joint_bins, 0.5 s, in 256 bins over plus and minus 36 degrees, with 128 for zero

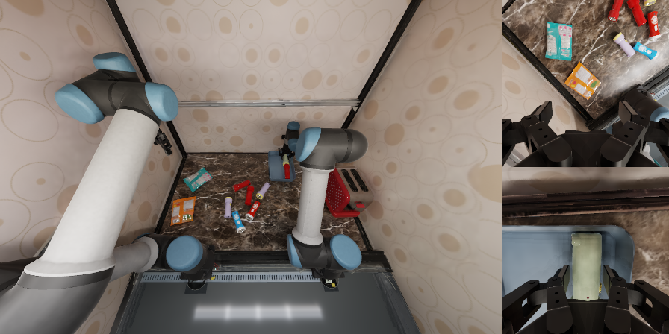R joints -184 -52 91 -129 -90 0, 673 -216 35, 0 0 -100, -6 -100 0, 42. L joints -188 -113 93 -70 -90 33, 319 396 468, 0 0 -100, -65 -76 0, 85. Camera -127 56 884, 64 -1 -77, -1 -100 0

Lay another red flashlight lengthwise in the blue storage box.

128 120 124 141 128 128 126 128 128 128 128 128 128 255
